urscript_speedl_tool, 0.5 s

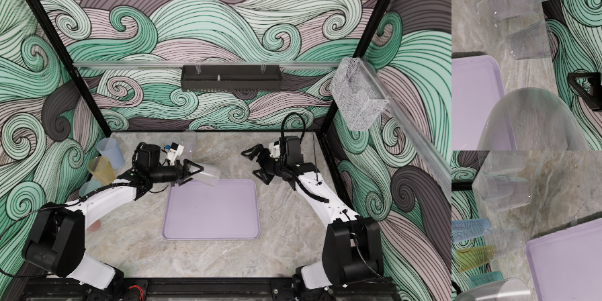R 85 671 509, -68 53 51, 47 85 -24, 96. L -108 685 478, 87 37 32, 44 -88 -18, 64. Camera 877, 0 76 65, 100 1 0

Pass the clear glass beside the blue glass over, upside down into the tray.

speedl(in_tool([0.051, 0.070, -0.033, -0.44, 0.13, -0.51]), a=5) # right
rq_move(1) # right
speedl(in_tool([-0.034, -0.028, -0.002, 0.58, -0.16, 0.34]), a=5) # left
rq_move(131) # left
